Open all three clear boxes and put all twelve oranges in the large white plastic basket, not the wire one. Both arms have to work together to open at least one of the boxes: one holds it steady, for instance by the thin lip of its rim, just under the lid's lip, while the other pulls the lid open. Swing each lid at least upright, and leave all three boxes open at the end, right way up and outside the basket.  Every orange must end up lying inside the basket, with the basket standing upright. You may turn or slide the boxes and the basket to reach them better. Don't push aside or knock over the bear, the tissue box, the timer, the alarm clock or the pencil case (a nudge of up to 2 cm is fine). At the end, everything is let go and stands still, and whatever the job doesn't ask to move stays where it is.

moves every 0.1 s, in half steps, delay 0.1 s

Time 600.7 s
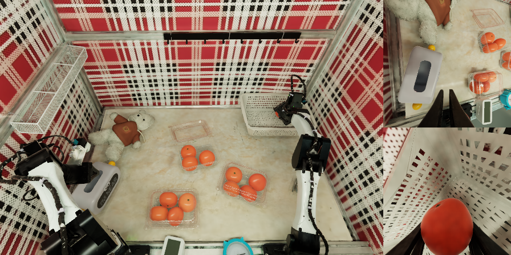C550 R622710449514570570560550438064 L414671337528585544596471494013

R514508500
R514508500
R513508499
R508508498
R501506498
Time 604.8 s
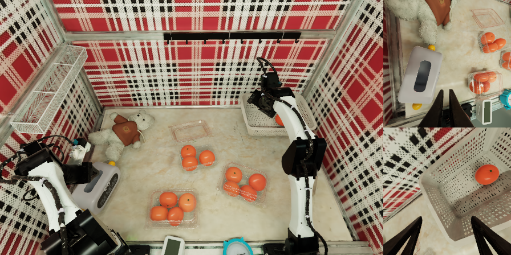C550 R579677428508581558581528449089 L414671337528585544596471494013

R434478437487494501500
R444474446490496501500
R443476445492496502500
R442478443491496503500
R434480437489494502500
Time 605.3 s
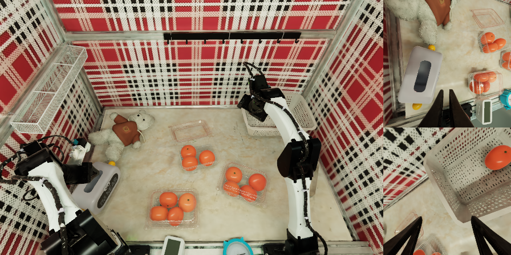C550 R567680422504585552583526451089 L414671337528585544596471494013

R446474448492496502500
R443478445491494503500
R442480443491494503500
R434484437489492505500
R444480446491494503500
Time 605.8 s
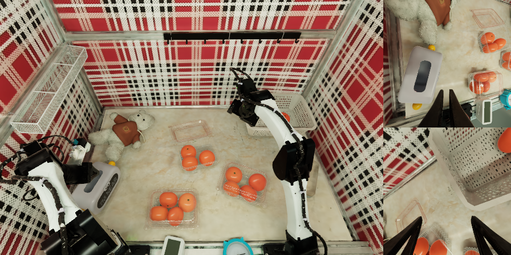C550 R555682415501588547585523454089 L414671337528585544596471494013

R440480446492492504500
R440480446492492504500
R430484442489490505500
R443484448491492503500
R442488447491492503500
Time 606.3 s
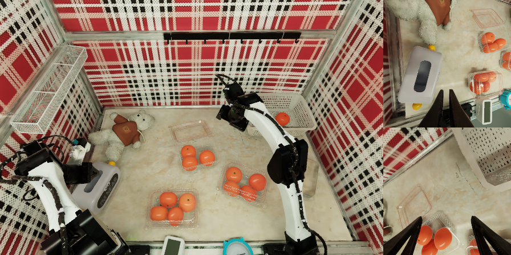C550 R540684406496591541588522459089 L414671337528585544596471494013

R439490450491492503500
R430494447489490505500
R442494454491492503500
R439502455489492505500
R440512453488492504500
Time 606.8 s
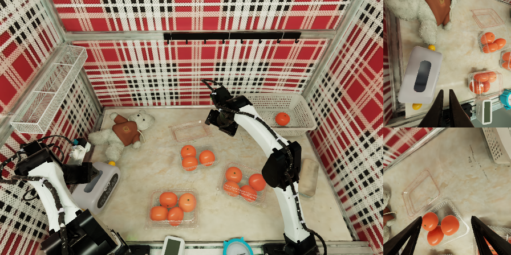C550 R527683399490592538590524464089 L414671337528585544596471494013

R430520449486490503500
R440520456487490501500
R439520455486490503500
R438520452486490503500
R433518449486490503500
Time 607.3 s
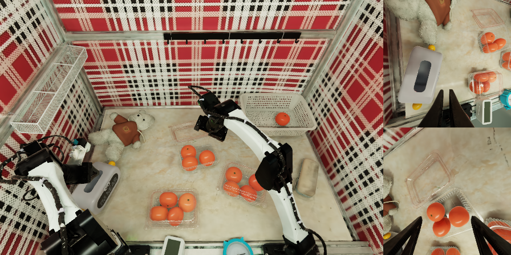C550 R515686393485593533592525469089 L414671337528585544596471494013

R444516454487490501500
R450518455487492501500
R462520460487494501500
R468520465487496501500
R470518466488494500500
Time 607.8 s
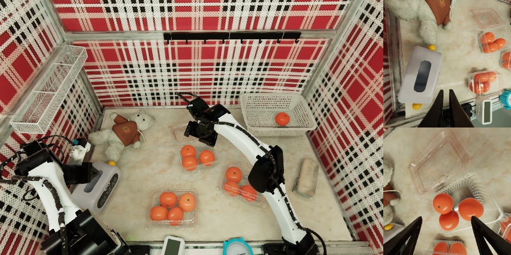C550 R504690387481594528593527473089 L414671337528585544596471494013

R473514468490494501500
R478512471491496499500
R485508476494498498500
R490512479494498498500
R492516480494498498500
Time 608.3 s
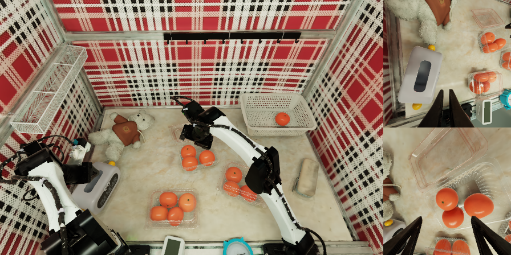C550 R500691384479594526593527475089 L414671337528585544596471494013

R490520482494498498500
R490522479494498498500
R489514481494498498500
R492510483494498498500
R495504485
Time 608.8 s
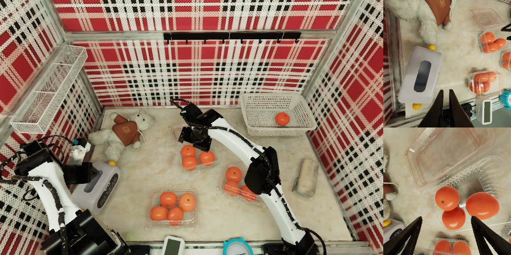C550 R499694383479595524593527475089 L414671337528585544596471494013

R499504487
R499504487
R499504487
R498504489
R499504490
R500502493
R502502497
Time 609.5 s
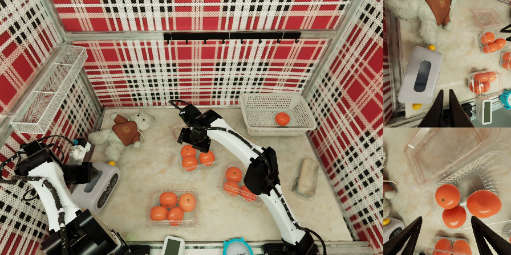C550 R498695381479595522593526475089 L414671337528585544596471494013

hold
hold
hold
R497514505501504503500
R492530509499508502500
R486556514498514503500
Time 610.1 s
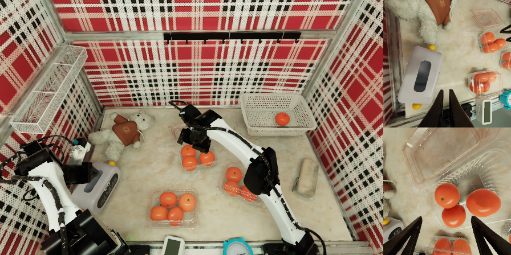C550 R498695382479595522593526474089 L414671337528585544596471494013

R483570518497516505500
R486562514498514503500
R487554513498510503500
R487544513501506503500
R489532509
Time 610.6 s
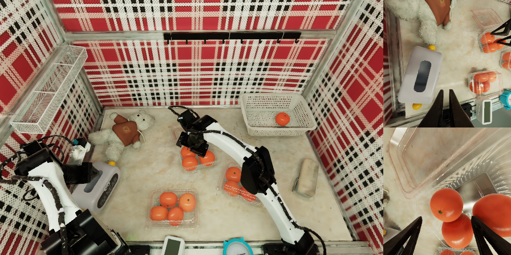C550 R496705384480596521590527467089 L414671337528585544596471494013

R492534509
R493536507
R494538506
R495536504
R496528502
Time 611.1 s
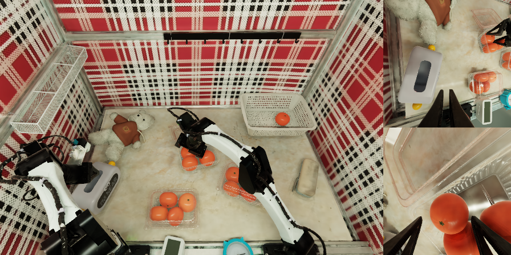C550 R494710385479595522590527466089 L414671337528585544596471494013

R496524502
R496526502
R496528502
R496528502
R497522501
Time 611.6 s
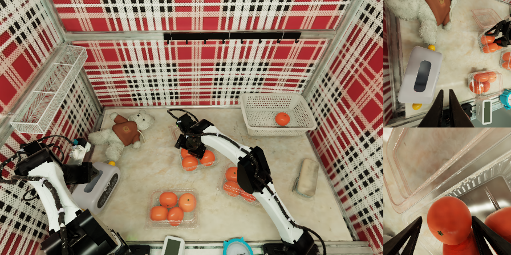C550 R494712386479595522590527466089 L414671337528585544596471494013

R500518500
R501516498
R501516498
R501516498
R501516498
R502514497498500499460
R501510498500500500460
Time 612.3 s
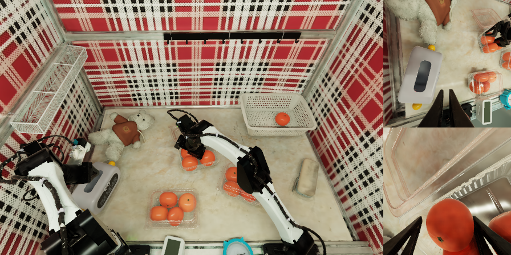C550 R493714386479595522590528466080 L414671337528585544596471494013

R500504500500500500471
R500500500500500500476
R500498500500500500476
R500498500500500500476
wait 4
R503474495
R506452492
R510406488
